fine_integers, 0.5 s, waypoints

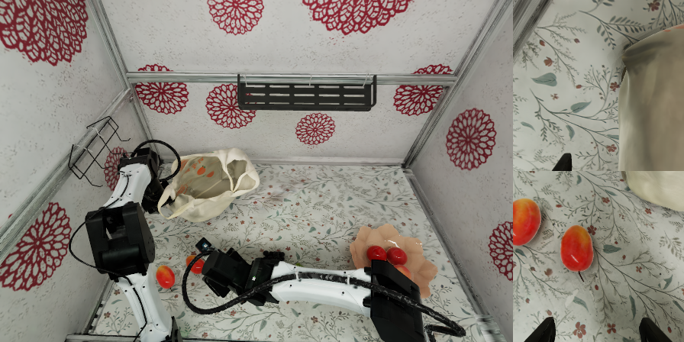R 204 203 114, 49 49 -72, 77 -63 10, 63. L 408 424 116, 17 5 -98, 61 -79 6, 39. Camera -96 73 818, 70 3 -71, 4 -100 -1
20394,20297,11361,-24218,-12156,-10467,6298,40836,42432,11585,29520,10189,2789,3911

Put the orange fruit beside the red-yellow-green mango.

done
